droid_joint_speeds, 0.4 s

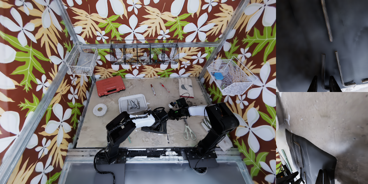R joints 14 100 40 -8 -40 32, 277 -120 17, 12 68 -73, -12 -71 -69, 0. L joints -61 108 67 -39 -7 -36, 197 -3 27, 18 -8 -98, -43 -90 -1, 19. Camera -118 114 892, 61 -1 -79, -5 -100 -2

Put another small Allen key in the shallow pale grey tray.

[0.00, 0.00, 0.00, 0.00, 0.00, 0.00, 1.00, 0.00, 0.00, -0.01, 0.01, 0.00, 0.00, 0.79]
